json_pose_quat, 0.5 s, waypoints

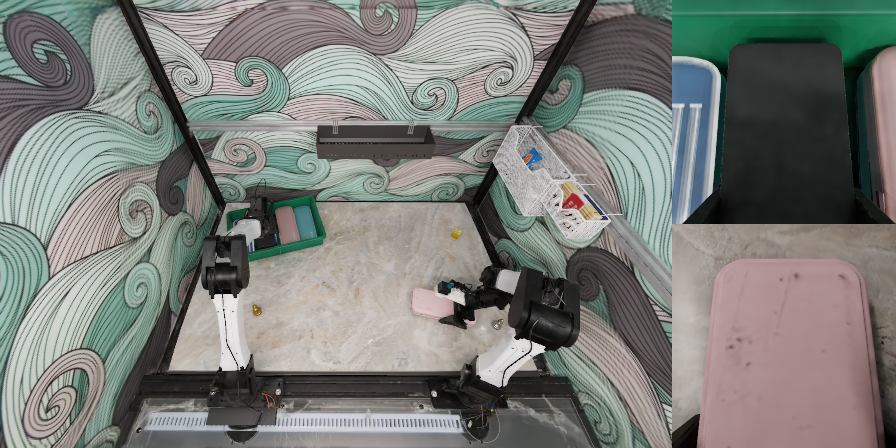R 252 -304 16, 14 60 -79, 97 -24 -1, 94. L 566 352 48, 59 19 -79, 29 -96 -1, 69. Camera -128 50 895, 65 1 -76, 1 -100 -1
{"right": {"position": [0.252, -0.304, 0.016], "rotation": [0.203, -0.745, -0.583, -0.254], "gripper": 0.094}, "left": {"position": [0.566, 0.352, 0.048], "rotation": [0.052, -0.935, -0.138, -0.323], "gripper": 0.069}}

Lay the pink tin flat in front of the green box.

{"right": {"position": [0.251, -0.305, 0.016], "rotation": [0.203, -0.744, -0.584, -0.255], "gripper": 0.048}, "left": {"rotation": [0.047, -0.935, -0.134, -0.326], "gripper": 0.084}}
